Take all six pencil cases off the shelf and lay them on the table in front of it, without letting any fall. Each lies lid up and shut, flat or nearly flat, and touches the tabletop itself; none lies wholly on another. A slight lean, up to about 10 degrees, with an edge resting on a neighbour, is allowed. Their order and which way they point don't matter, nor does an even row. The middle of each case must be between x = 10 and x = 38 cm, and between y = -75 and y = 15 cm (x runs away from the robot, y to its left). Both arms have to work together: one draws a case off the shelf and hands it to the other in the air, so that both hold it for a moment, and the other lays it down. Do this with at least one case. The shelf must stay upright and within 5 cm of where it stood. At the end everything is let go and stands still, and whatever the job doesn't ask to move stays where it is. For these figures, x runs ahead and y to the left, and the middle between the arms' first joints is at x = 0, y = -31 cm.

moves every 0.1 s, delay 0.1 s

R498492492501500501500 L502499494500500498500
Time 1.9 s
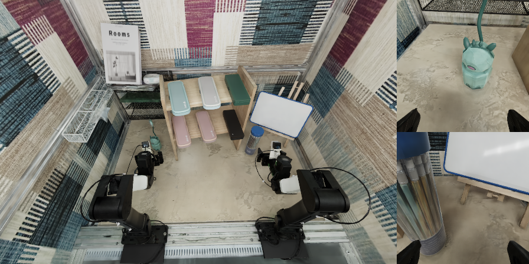C550 R595695376505522597600500494093 L428702383480542588598505520093

R496485484501500503500 L504497488501500496500
R491471485502499503500 L510495482500500496500
R486463492502499502500 L514491481500500496500
R483465498500499502500 L517490482
R490480501497500501500 L510495486
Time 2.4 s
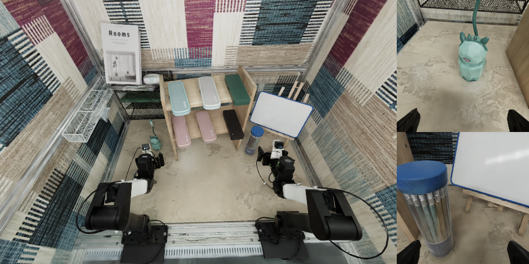C550 R592684373502516599600501498093 L431701378482543589598503518093

R488482498496501501500 L510498486497497499500
R484482495494501501500 L512498486496497499500
R476472493496500501500 L517494485496497499500
R486474496 L510494489497497500500
R487479495496503500500 L508493490497496500500
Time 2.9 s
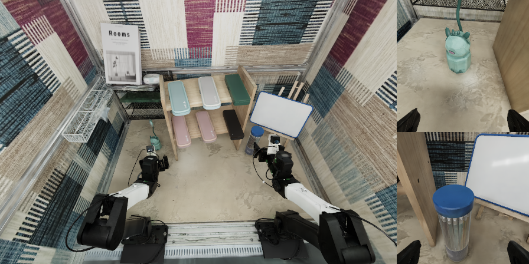C550 R582671372497515599600502503093 L439699372485546588599502516093

R483483493493502500500 L509490491497496500500
R475475492494501500500 L515483492498496499500
R483475493497502501500 L510481497500496499500
R487476495496503500500 L508480497500495499500
R485478495495504500500 L507482494499495500500
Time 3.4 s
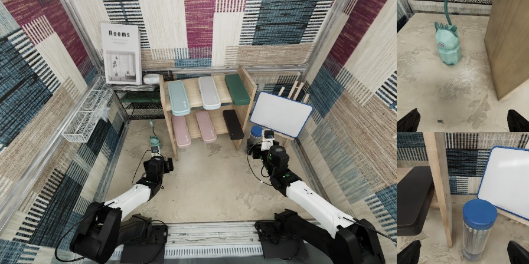C550 R572664370494521598600502505093 L444697369484550585599503517093

R478471496495503500500 L511479492499496499500
R483476497497502500500 L508480496501497499500
R486480498495504500500 L506481495500496499500
R484482497494504499500 L508482494499496500500
R475474497495503499500 L513478493499497500500
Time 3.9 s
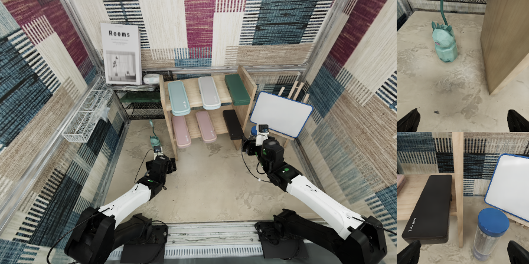C550 R562654369493525597600502507093 L450694366484553583599503516093

R482477497497502500500 L508478496501496499500
R486479497497504500500 L506480494501495499500
R484479497495504499500 L507481492500495500500
R476472497495503499500 L513478491499497500500
R482477497497502500500 L508478495501496499500
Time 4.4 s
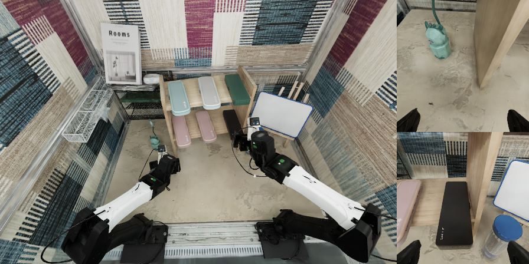C550 R550643368490529595600502510093 L457689363485555582599503515093

R486479497497504500500 L506479495500495499500
R484481497496504499500 L507481493500495500500
R475473497496503499500 L513479493499496500500
R482478497498503499500 L508483495500496500500
R479474496497503499500 L517477495498494500500
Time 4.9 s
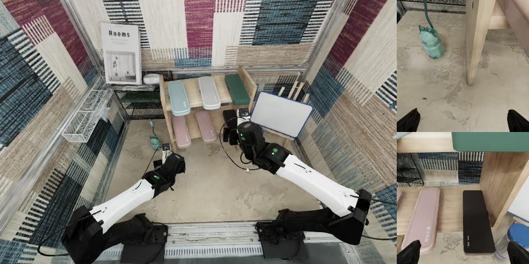C550 R540634368489531594599503511093 L462684360486556582599502515093

R472469495496503498500 L529470493497493501500
R458458496497502499500 L542459498496492500500
R456458494497502498500 L539457501496490500500
R465467495497503497500 L525465503496488501500
R472475496497503495500 L515471503495489503500
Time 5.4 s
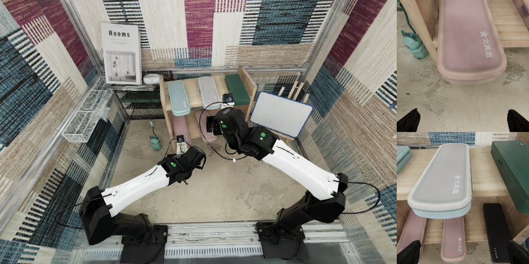C550 R519615368485532594599506514093 L483670362486561578598499518093

R490490497497504495500 L502483499496491504500
R501501497498504494500 L494491497498493505500
R509507497498504494500 L488497495499495505500
R508504498499503496500 L490497496500497504500
R506502498500503498500 L493495499501498503500
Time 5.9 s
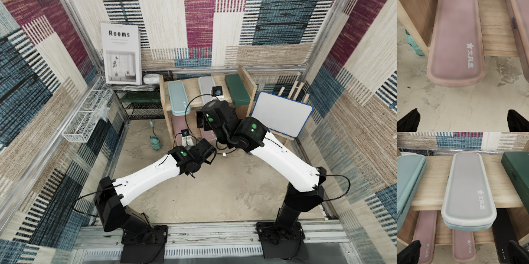C550 R515612367487534593599502513093 L484667361481564574597501524093

R505501499 L494494500502498503500
R504500499 L496494500502498503500
R502500499 L498494500
L500496501
hold
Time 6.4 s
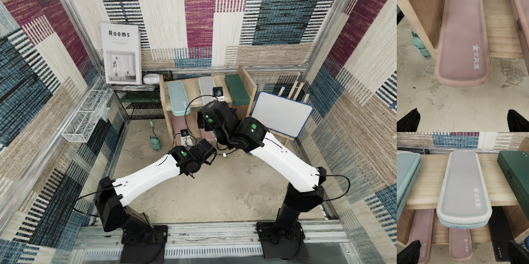C550 R516613367490534593599501510093 L483666361478562575596503526093

hold
hold
hold
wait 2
R501496510 L496503510494501498500
R502492519502500500500 L491506521488501496500
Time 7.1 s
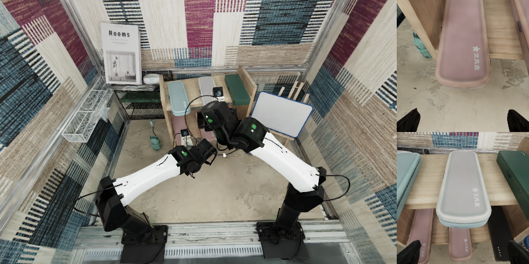C550 R516612367490534594599501510093 L483666361477562575596504526093

R499494528 L490508529489502496500
R496499532 L492511527491503498500
R491503529 L500512520494506499500
R489503524500496501500 L504509518496506498500
R490499516500496502500 L505504514498505497500
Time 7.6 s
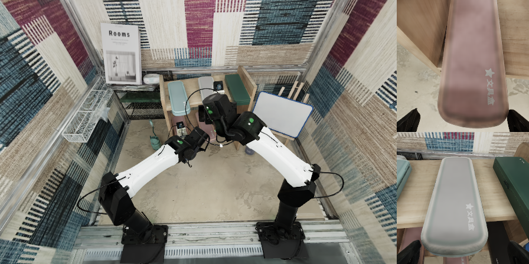C550 R517613376493533594600500507093 L478668371476569568596505528093

R492496514501496502500 L503501514499504497500
R493495513501497502500 L504501512500503497500
R493498514501497502500 L504501513500503497500
R493499515501497501500 L503502513500503498500
R493501514500497501500 L502502513500503498500
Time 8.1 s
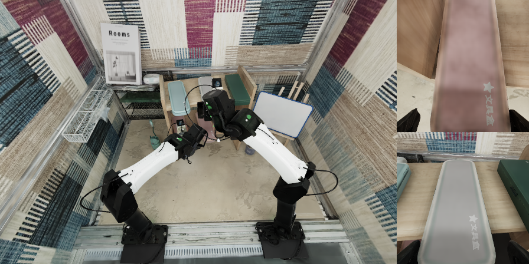C550 R517613380492534594600501509093 L477670375477570568596505527093

R493500514501497501500 L502501513500503497500
R493498512501497501500 L503501511500502497500
R494498509501497501500 L504500508500502497500
R494498507 L505500506500503497500
R495498506 L504500504500503497500
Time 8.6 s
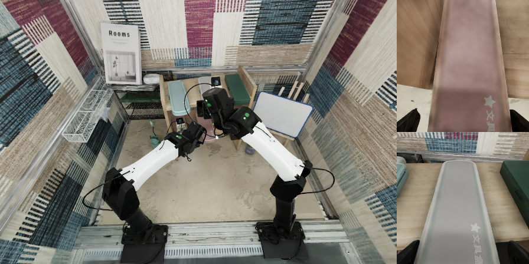C550 R516613383491534594600500509093 L477670378477570568596505527093

R495498506 L504500504500502497500
R495498505 L503500503500502498500
R496498505 L503500503
R496498503 L502500502
R498498501
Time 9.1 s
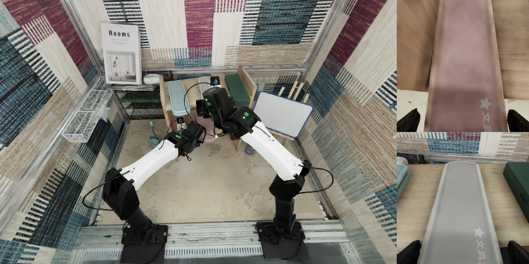C550 R515613384490533594599501511093 L478670379480570568597504525093

hold
hold
hold
hold
R501500499500501500460 L500500500500500500460
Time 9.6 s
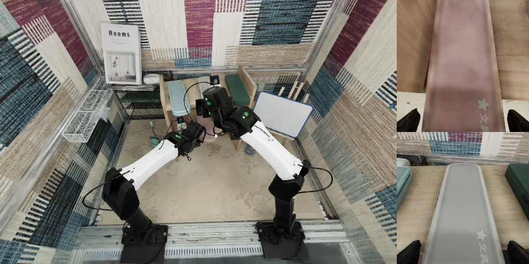C550 R515613384489533594599501512093 L478670379480570568597503525093

R501499499500501500460 L500500500500500500460
R501499500500501500460 L500499500500500500460
R501499500500501500460 L499499500500500500460
R502499500500501500460 L499499500500500500460
R502499500500501500460 L499498500500500500460
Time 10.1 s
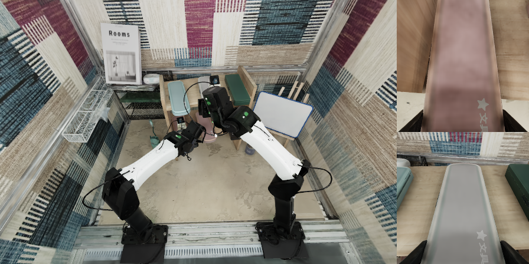C550 R515613384489533594599501512074 L478670379481570568597503524074

R504492488502500500490 L501494492501500500490
R505485476503498500490 L503491484502501501490
R510484464504499501490 L504489475503502501490
R514481453505498501490 L504488467504504501490
R517479449506499502490 L500489464505503501490
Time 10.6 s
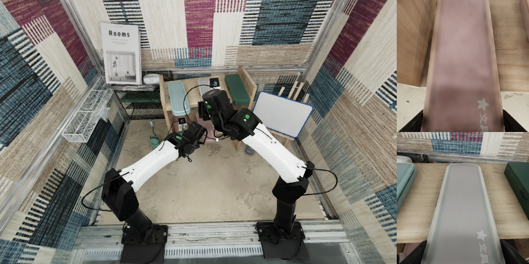C550 R515613379488533594599499513074 L480669376483570569598503521074

R516480464506500503490 L495493472505501502490
R517483467506501504490 L494496474504500502490
R517490465505502504490 L494499473504501502490
R518495458505502504490 L496499468504502502490
R515491466505502505490 L495497474504501501490
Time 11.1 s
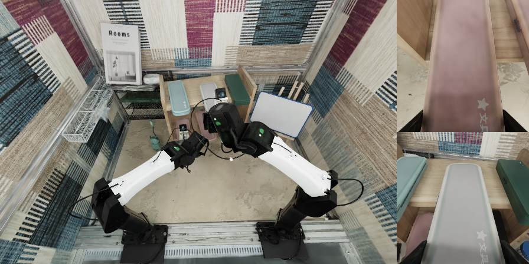C550 R518610363485529594599497517074 L482667365487568572599503515074

R519493468505503506490 L494496474504500501490
R521497468505503506490 L492499473503500501490
R522506461505502504490 L492502467503501502490
R518502469504502504490 L491501474503500502490
R519506474504503505490 L490501475503500502490
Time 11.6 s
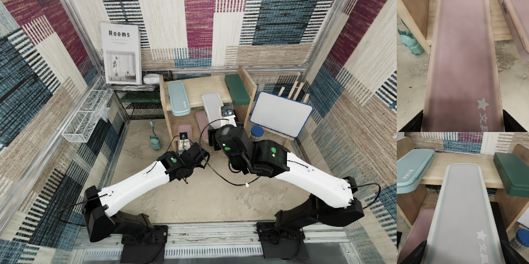C550 R522613347482526595598497519074 L483666355492566574600502509074

R520514476503504505490 L489503474503500502490
R521526472502503503490 L489505468503501502490
R517517478502503504490 L489503475503500502490
R517519484501504504490 L485505478503499502490
R518526486501504504490 L483509478503499502490
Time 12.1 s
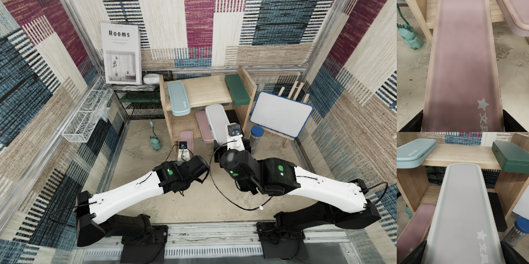C550 R526620337481524595598499520074 L483667345496565576600501504074

R519537484500503502490 L482513473503500502490
R516528487500503502490 L484509479503499502490
R515525490500503503490 L482511484503498502490
R515529491500504503490 L479516486502497502490
R517540489499503502490 L476522484501497503490
